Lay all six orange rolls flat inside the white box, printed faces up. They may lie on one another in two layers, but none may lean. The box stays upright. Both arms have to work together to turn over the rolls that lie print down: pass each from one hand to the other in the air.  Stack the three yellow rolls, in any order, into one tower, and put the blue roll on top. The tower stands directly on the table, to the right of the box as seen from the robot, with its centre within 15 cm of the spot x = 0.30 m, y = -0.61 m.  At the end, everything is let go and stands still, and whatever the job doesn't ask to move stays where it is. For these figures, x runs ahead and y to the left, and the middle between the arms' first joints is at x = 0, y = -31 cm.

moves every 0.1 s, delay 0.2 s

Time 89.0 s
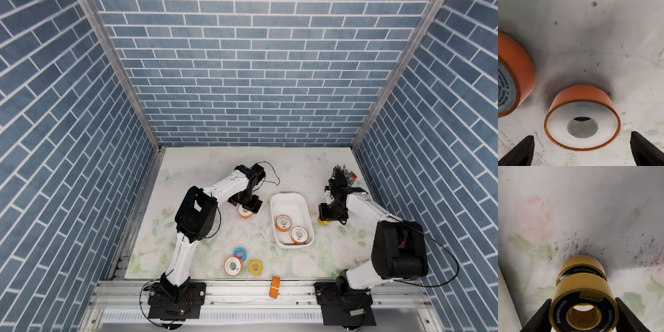C552 R590718350500599513600500500054 L498718360500600498591499459092

R499509498 L498515498
R499508495 L497514496
R500507494 L496512496498500502500
R500507494 L496511495497500502500
R499506494 L496511495497500502500
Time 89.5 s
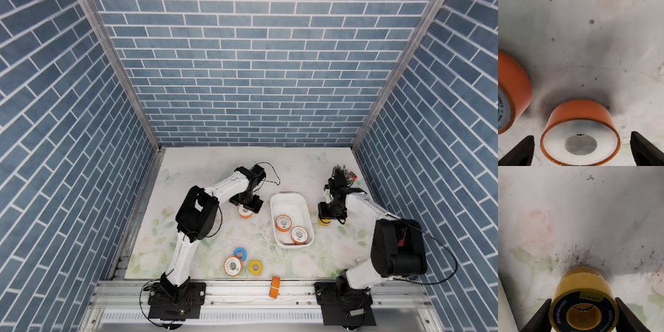C552 R590719353500599516600500500054 L499720361502600501591499459092

R499505495 L496511495497500502500
R499503497 L496509496
R499502499 L497505497
L499501499
hold
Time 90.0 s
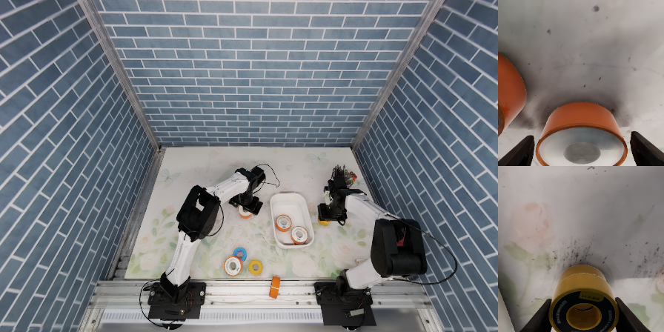C552 R590720351500599515600500500054 L498723360500600499591499459092

hold
R500500500499500500523
R500500500499499500523
R500500500499500500521
hold
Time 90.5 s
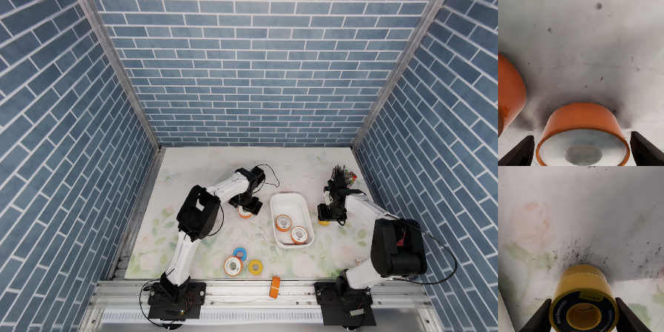C552 R589720351500599515600500500055 L498723360500600498591499460092

R500497500
R500497500
R500497500
R501497501 L500500500500501500460
R501497502 L500500500500501500460
R501498502 L500500500500501500460
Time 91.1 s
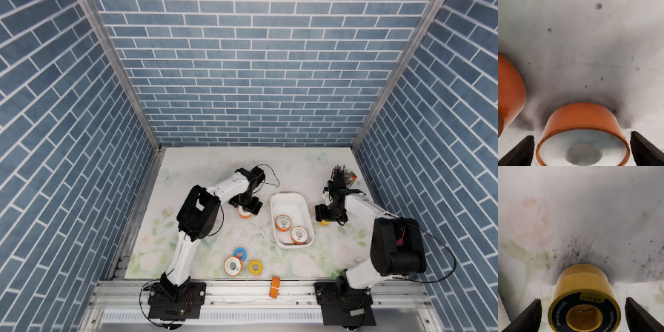C552 R589721351499599514600500500076 L498723360500600498591499460083

L500500500501500500460
L500500500501500500460
L500499500500500500460
R500485502
R500471503
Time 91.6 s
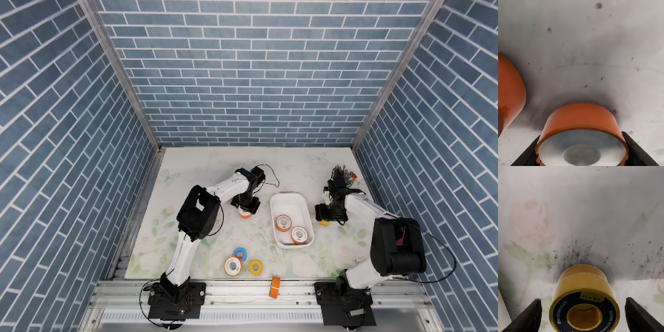C552 R589720351499599514600500500076 L498723360500600498591499460071

R495457504500500504500 L501487500503501497490
R491452500498501508500 L503474500505502494490
R480458495494503515500 L504469500510504488490
R472467491490505521500 L508464503514505482490
R465475489488506525517 L511463506518506477490
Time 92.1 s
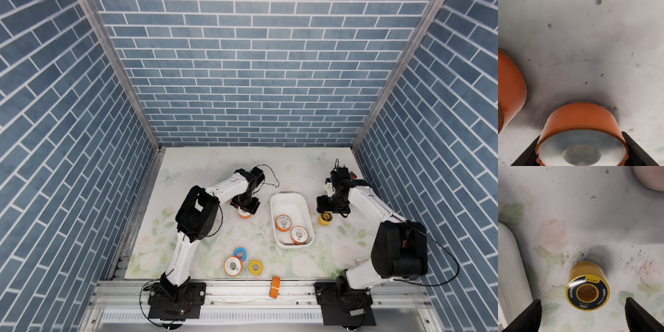C552 R588708355496599516600504500076 L498722359501600499591499459071

R462480490486507527517 L517463512520506474490
R461482491486507527509 L521465514521507473490
R460481493487507527500 L523466515522507472490
R459482495488507527500 L524465515523507472490
R458484497488506527500 L525462516523507471490
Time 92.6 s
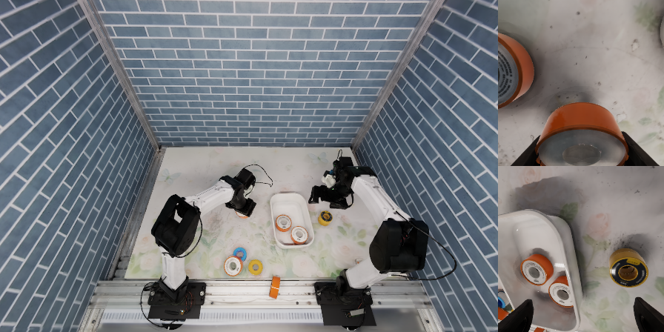C552 R576696355470595508595531493092 L497715357522597514587487453071

R457487498488506527500 L526458518524508471490
R455488499489506526500 L527456518525508471490
R454487500489506527500 L526455516525508471490
R454485502490506527500 L527453515525509470490
R455486504490506527500 L527451515526509470490
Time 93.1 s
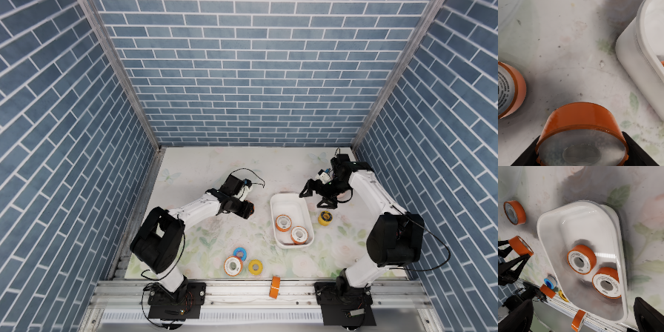C552 R564691355446584502583553482092 L499711357544585529581476446071

R455486505491506527500 L526448515527509470490
R455488505491506527500 L526446514527509470490
R455491504491506527500 L526444513528509469490
R456493505491506527500 L525442513528509469490
R459493506493505526500 L524442511527508470490
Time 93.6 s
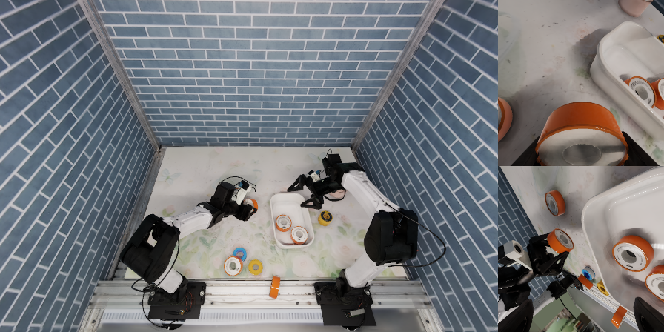C552 R549686356425566499563572470092 L504707357566564540569469435071

R468491507496504521500 L520447510523507475490
R473489508498503519500 L518454508520506478490
R476488508499503517500 L515460506517506480490
R478490505500502515500 L513464505515505482490
R481490503500502514500 L511466504514505484490
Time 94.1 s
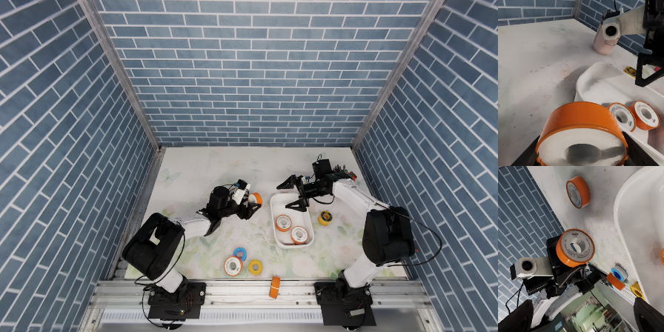C552 R535687357410544499540580456092 L509698359582534546556468424071

R484488503502501512500 L510467503513504486490
R489486503503500510500 L508470502512504488490
R489486502504500509500 L508472501512504488490
R489488500503500509500 L509473500512505487490
R488492498502499509500 L510473500513505485490
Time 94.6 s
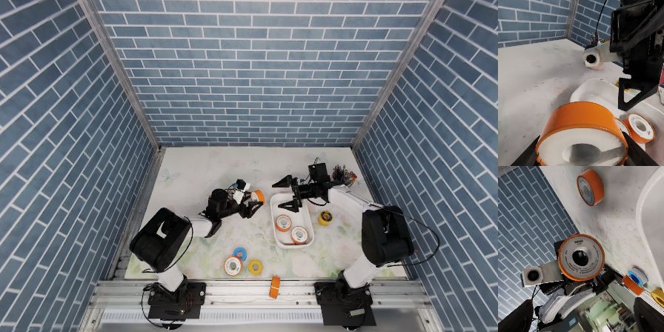C552 R529687358406534501529582451092 L511694360586520546551469420071

R489491499502499508500 L510472499513505486490
R492490500504499507500 L508472498512504488490
R495492499504499505500 L506472497510504491490
R497494497503498504500 L505475497509503493490
R498494496503498503500 L505479497507503494490
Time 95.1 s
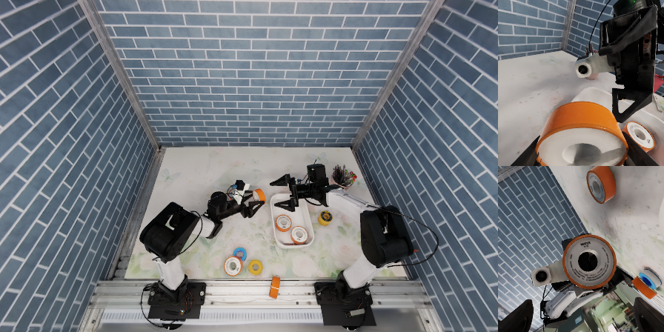C552 R526686359404529502524583450092 L513693361588510546547469417071

R498495496503498503500 L505482497506503495490
R498495496503498503500 L504484498505502496490
R498496496503498502500 L503489499504502497490
R499496497503498502500 L502492500503501498490
R499496498 L502494501
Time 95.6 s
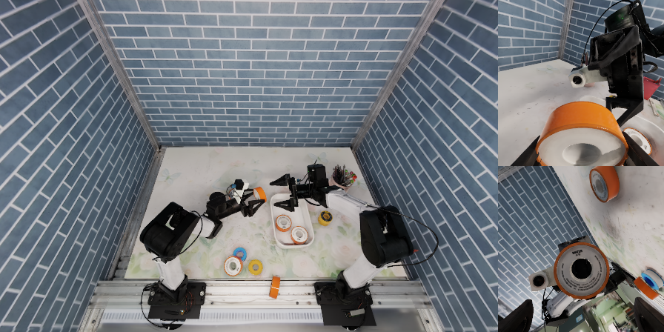C552 R526685359404527502522584450092 L513688360589503545544472415071

R500498499 L501497502
L501499502
L501499502
hold
hold
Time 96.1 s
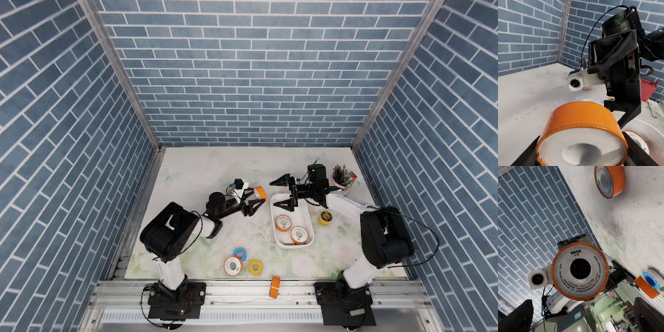C552 R525684358403525501521585452092 L514687360590501544543473414071

L500502501
L500502500
L500502500
hold
hold
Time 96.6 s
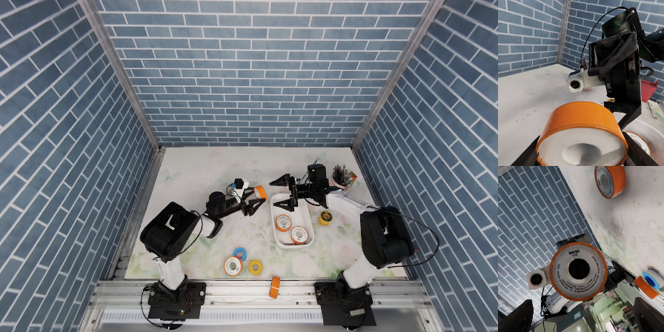C552 R525684358403525501521586453092 L514686361590500544543474413071

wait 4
R491502502499500499500
R483504503500499498500
R478504505
R479505509500500498500
R483504514
R486503515501502498500
R487502514
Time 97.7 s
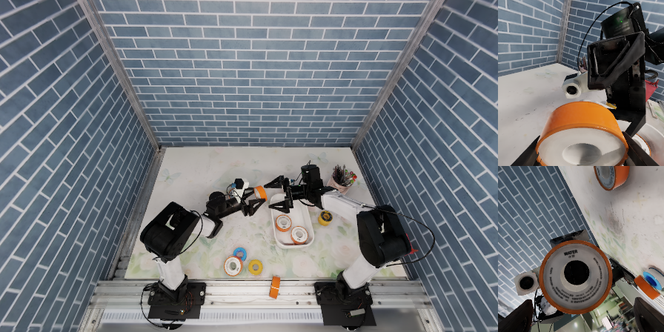C552 R519685356403526497524585454092 L514687360590501544543473414071

R488502513
R489503512
R489504512
R490503512
R492502512
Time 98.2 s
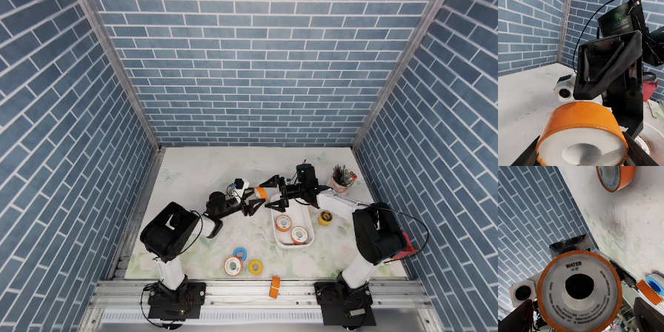C552 R516686357404527497525585454092 L514687360590501544543473414071

R494501512
R496501512
R496501511
R496501511
R496501510
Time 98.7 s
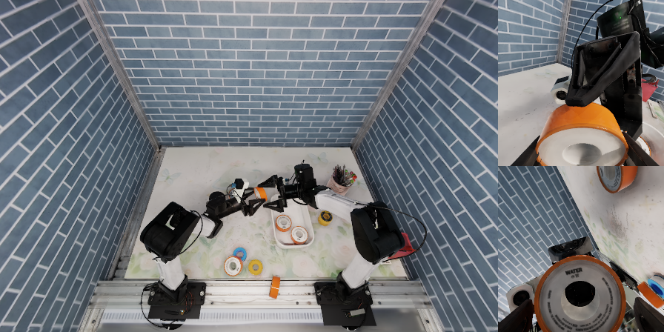C552 R514686357404527497525585454092 L514687360590501544543473414071

R497501509
R499501505
R500500503
hold
R500500500500500500460
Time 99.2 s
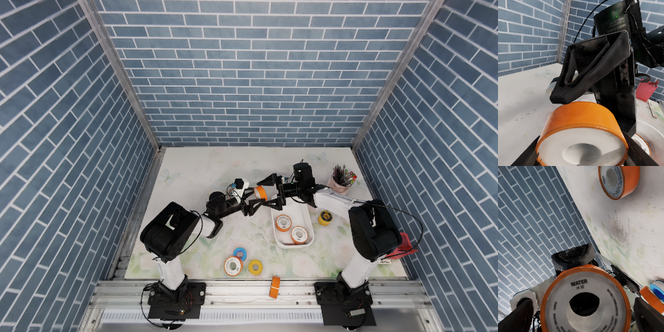C552 R513686360404527499525585454092 L514687360590501544543473414071

R500500500500500500460
R500500500500500500460
R500499499500499500460 L500502499
R500499499500499500460
R500499499500499500460
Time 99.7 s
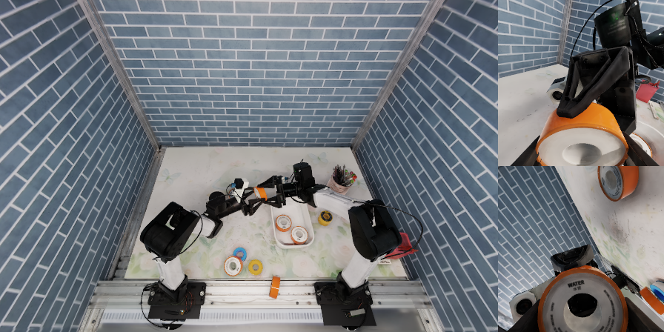C552 R513687360404528499525585454070 L514686361589500545543474414071

hold
hold
hold
hold
hold
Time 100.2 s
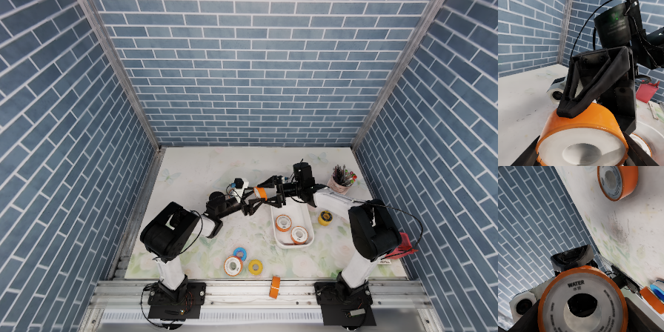C552 R513687360404528499525585453070 L514686361589500545543473414071

L500502499
L500502499
L500502499
L500502499
L500502499
L500502499
L501502499
L501502499
L501502499
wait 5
L500501499499501500520
L500501499499500500520
L500501499499500500518
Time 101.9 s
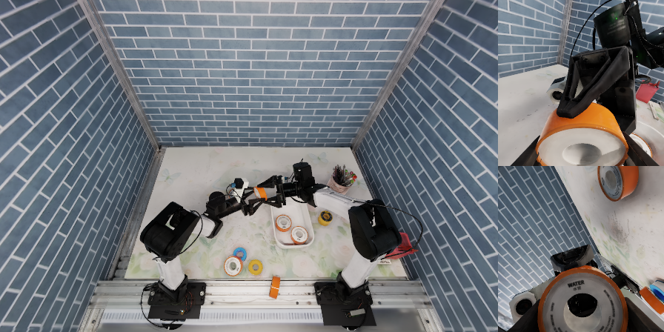C552 R513687360404528499525585454070 L514686361589500545543473414071

R500501502 L498497503
R500502503 L498494504502497498500
R500502503 L498494504502497498500
R501502503 L498494504502497498500
R501502503 L498494503502498499500
R504502503500503498490 L486496495
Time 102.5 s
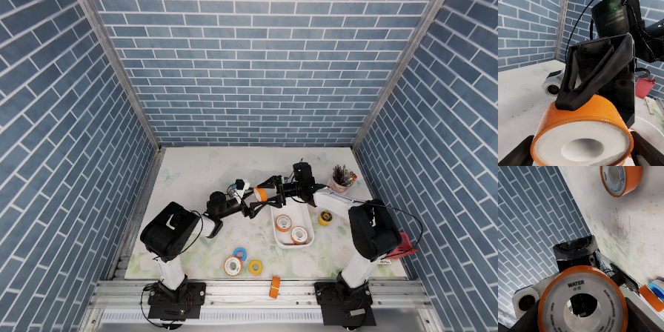C552 R513686359404527497525586455070 L514688360591503542541472413089

R508503502500503496490 L474497486
R509503501500502496490 L472495483
R514503500503503489490 L482486479499498502500
R519502501506505483490 L495483473497497506500
R524503501508506477490 L503490466492496512500
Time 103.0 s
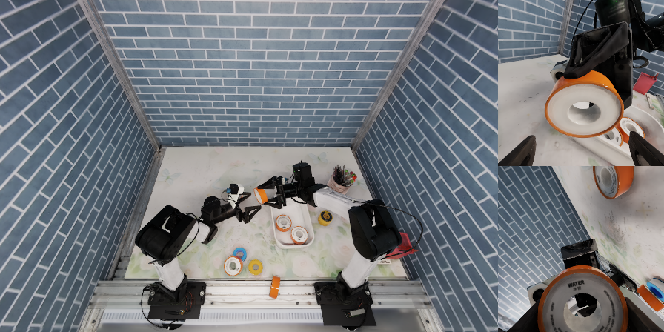C552 R514688359405530498528584453070 L508691356589505545544470415089

R527504499509506474490 L506502465487494516500
R529509497508506472490 L505516469482491520471
R530514496507507471490 L502526471479489523471
R530515495506507470490 L501526472479488524484
R530513495507506470490 L500518473480487523500
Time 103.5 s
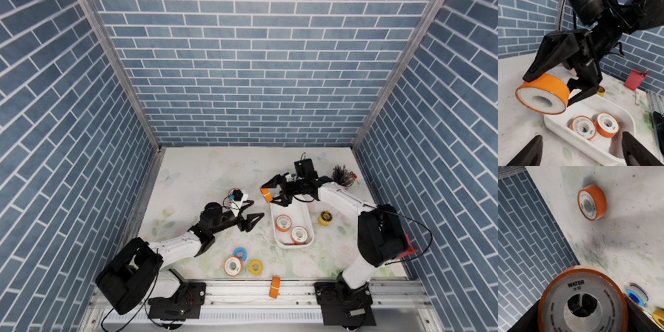C552 R520689361415553508545579458070 L512683341588517545548470418069

R529510496507506470490 L499514473481486522500
R529509496508506470490 L497512473482485522500
R531509496508506470490 L495512472482485522500
R532508497508506470490 L493510472483485521500
R533507498508506470490 L493509472483485521500
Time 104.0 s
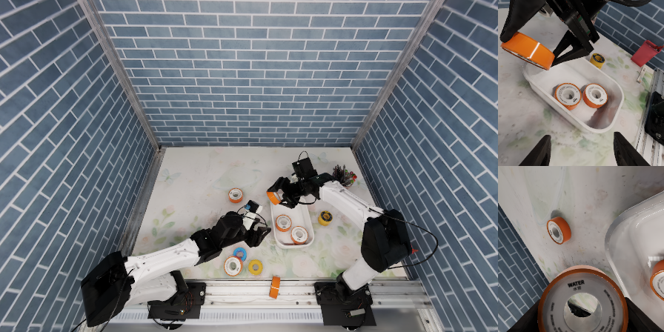C552 R529694361439577518566563458070 L518687326576547545562468428061

R533506498508507470490 L493510472483485522500
R533505498508507470490 L492511471483485522500
R534504499508507470490 L491509470484485522500
R535502500509508470490 L490508469485485522500
R536503500509508469490 L490507469485485522500
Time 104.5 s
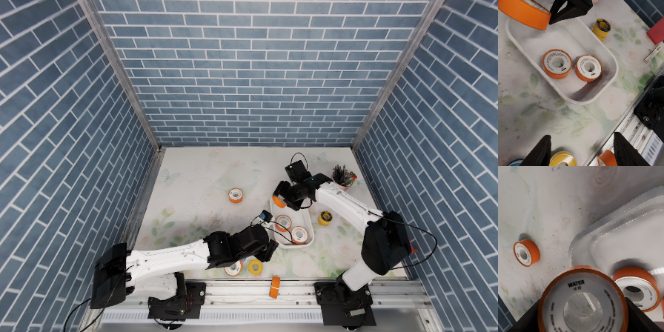C552 R537698361468591528581541458070 L522689312559571539575470441061

R536505500508509469490 L489506469485486522500
R537506500508509469490 L488505469485486522500
R537507501507510469490 L488504468486486522500
R537508500507510468490 L488504466485487522500
R530506499505508475490 L485503476489489518500
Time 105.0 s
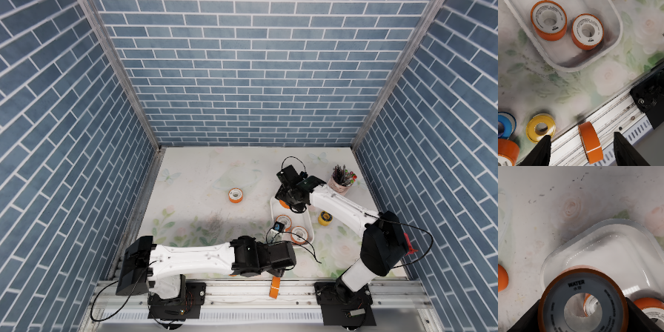C552 R545700361499592539588519457070 L527690299538588530586479455061

R524501499504506483490 L483502477489490517500
R519498499503504489490 L483501478490491516500
R515498498502503492490 L487499477490492515500
R513499497501503493490 L487499482492494513500
R512500497500503494490 L485499485492495512500
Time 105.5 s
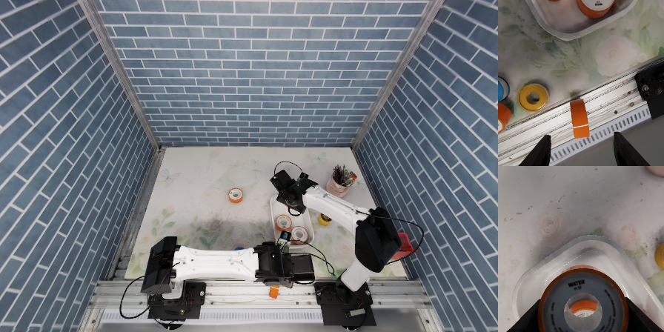C552 R550702362518588543588505453070 L529691289520596521593488465061

R510500496500502495490 L485498487493495511500
R507501497499501496490 L487497487494495511500
R504501497 L488497487494496511500
R502501498 L488498488495496510500
L486498489495496510500
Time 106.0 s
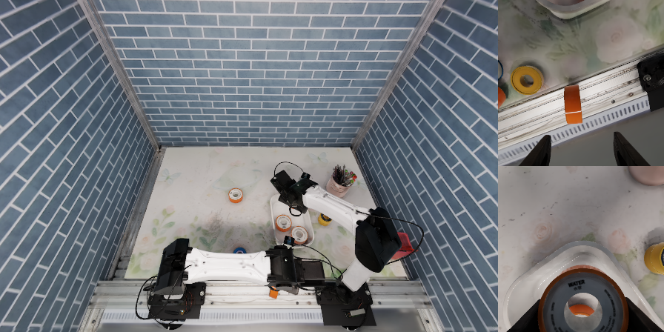C552 R553701361524587543587501450070 L531692284513598514595492470061

L486497490495496510500
L487496492496497509500
L486496495497498508500
L485497497498498507500
L485497498499498506500
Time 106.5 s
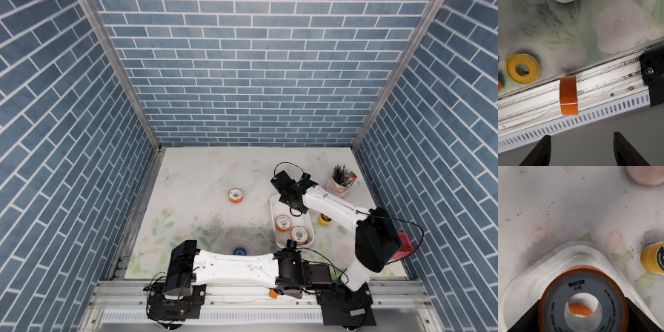C552 R554701361525587543587499450070 L531692281508599510596495472061

L487496498499498506500
L487496498499498506500
L488496499499499505500
L490498499500499504500
L492500500500499503500
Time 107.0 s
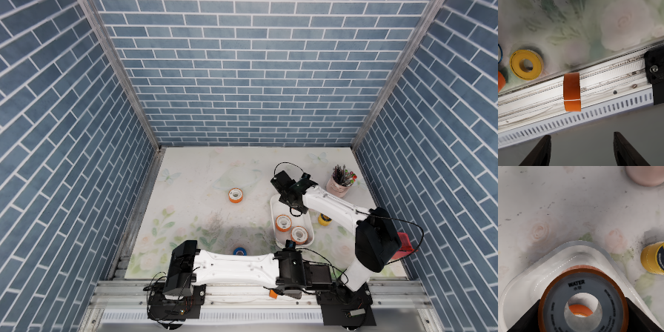C552 R554701361525587543587499450070 L530692280506599509596497473061

L496500500
hold
hold
hold
hold
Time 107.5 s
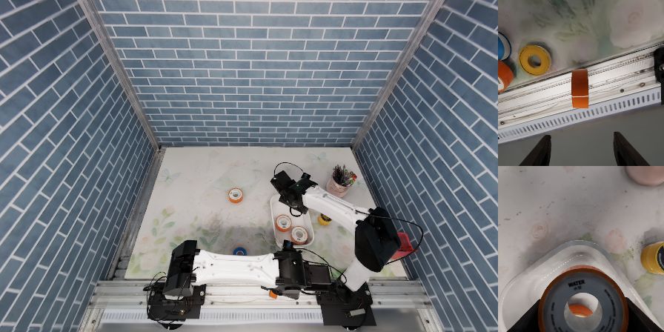C552 R554701361525587542587499450070 L528691280502600509597500474061

R499515501 L500515502
R498530503501500500490 L500529503
R499540503 L499539504
R499537503502500499490 L503531503
R497527505504500501490 L508523502500501495500
R497520507505500502490 L509518503500501495500
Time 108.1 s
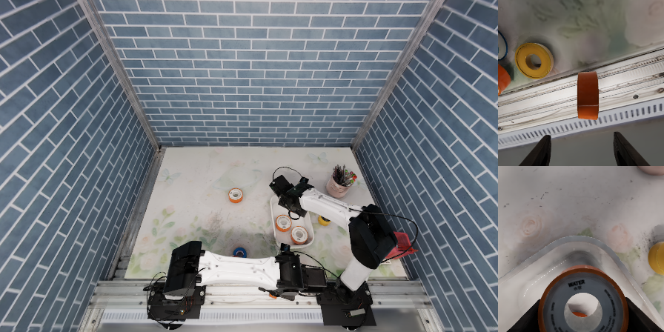C552 R554710360526587541587497450070 L525700280498600509597504474061

R498518506504500501490 L507517503500501496500
R500517505 L505515503500501497500
R501515504 L504514503
R501512503 L502513503
R502511502 L502512503
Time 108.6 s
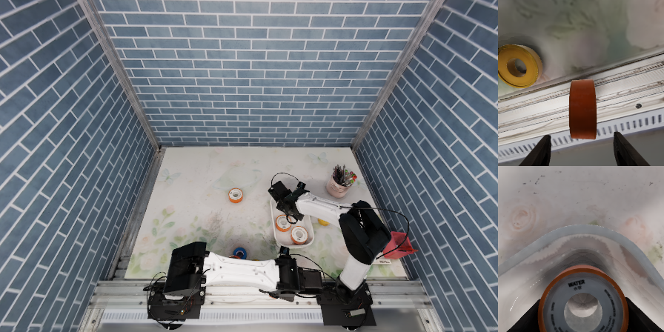C552 R553718361525587543587499451070 L527707280501600509597501474061

R502510502 L501512503
R503509502 L501513503
R502508502 L500512503
R503506502 L499510503
R503505501 L500507503
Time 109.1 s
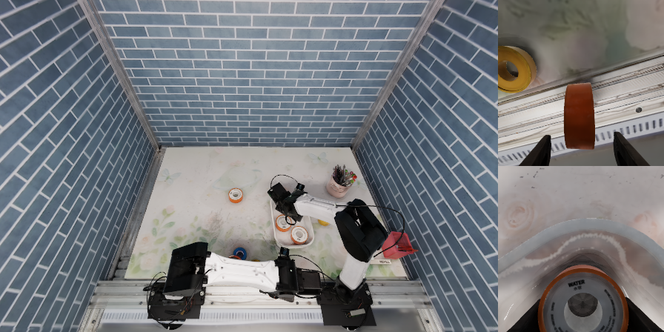C552 R552721362524587543587500451070 L527709280503600509597499474061

R504504501 L499507503
R504503500 L499507503
R505503500 L499507503
R505503500 L498506503
R505502500 L499504503
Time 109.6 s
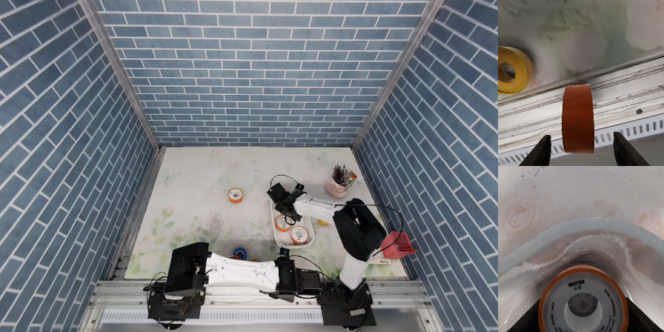C552 R552722362524587544587500451070 L528710280503600509597499474061

R503501500 L499501502
R502500500
R502500500500500500514
R501500500500500500510
R500500500500500500509
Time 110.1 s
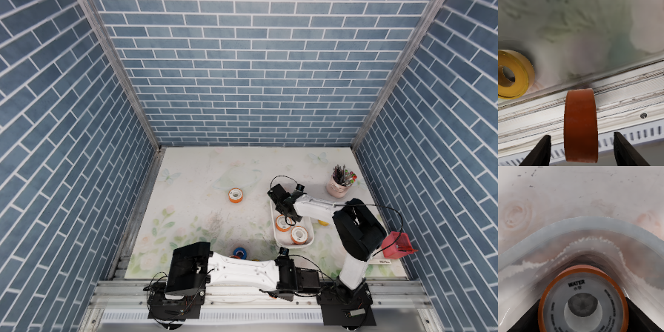C552 R553723362525586544587500451070 L527712281502600509596500473061

hold
hold
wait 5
L500500500500500500460
L500500500500500500460
L500500500500500500460
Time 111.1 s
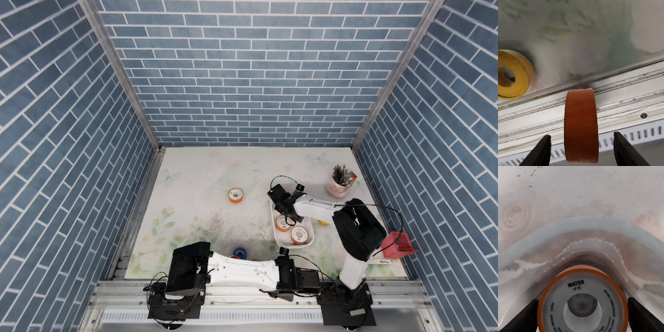C552 R553723362525586544587500451080 L527712281502600509596500473051

L500500500500500500474
L500500500500500500474
L500500500500500500474
R499485501
R499470501
R498456503
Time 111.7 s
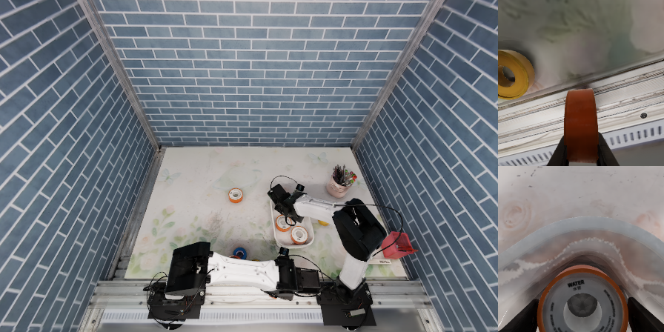C552 R553723362525586544587500451080 L527712281502600509596500473026

R499461502
R497461496498496505500 L499487503502504500490
R496464488493492508500 L498475507504507500490
R489465483490488513500 L497472512508514501490
R483466480488486518500 L499470516512519500490
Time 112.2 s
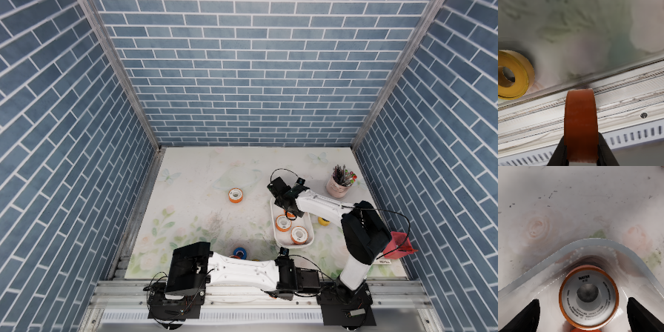C552 R551712363524587544588500452080 L527711281502600509596501472026

R479471476486484520514 L499473520515523499490
R475475473485482521514 L498474521516525500490
R473476472485482521508 L499475522517526500490
R472475472485481522500 L498477522517526502490
R472472472486481523500 L497479522518526503490
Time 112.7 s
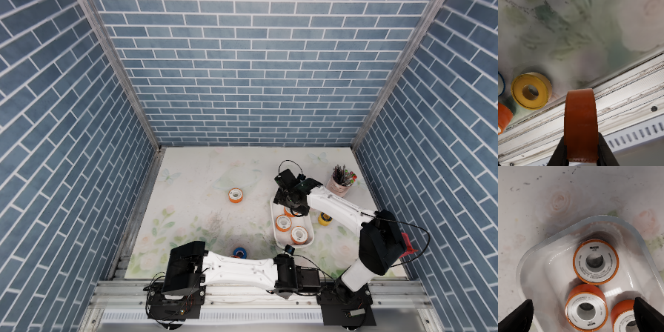C552 R546702357501594533593511466092 L525706286501598519587508452026

R472471472486481524500 L496480522518526504490
R472470471486481524500 L496480523518526505490
R471468470486481524500 L498479523518526505490
R472468470486481524500 L499478523519525506490
R472468469486482524500 L499478523519525506490
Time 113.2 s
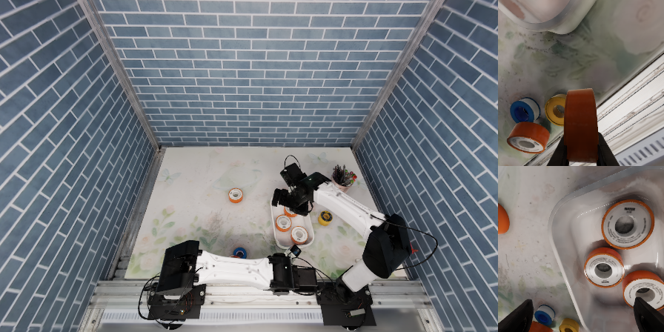C552 R539697350478596516595525479092 L523703292501595532570522432026

R472469469485482524500 L500478523519524507490
R472469469485481524500 L500478523519524508490
R472470469484481524500 L501477523519523508490
R473472469484481524500 L500477523519523509490
R477475472485484522500 L500476523519522509490
